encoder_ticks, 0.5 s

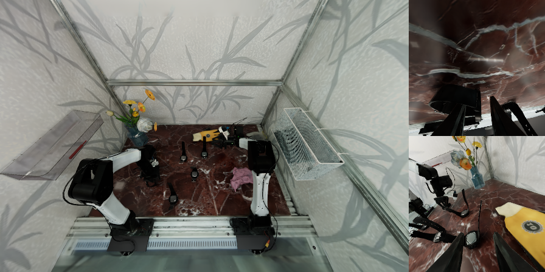R joints 2 132 86 -2 -78 -27, 478 -125 107, 11 98 -15, 92 -16 -35, 48. L joints -6 102 59 -58 12 -13, 239 246 29, -22 -18 -96, 14 -98 15, 37. Camera -53 -58 800, 64 0 -77, 0 -100 0
2076,3550,3022,2030,1158,1745,48,1979,3204,2715,1385,2180,1902,37

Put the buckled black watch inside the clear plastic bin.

2076,3550,3022,2030,1158,1745,48,1979,3206,2710,1385,2188,1895,37
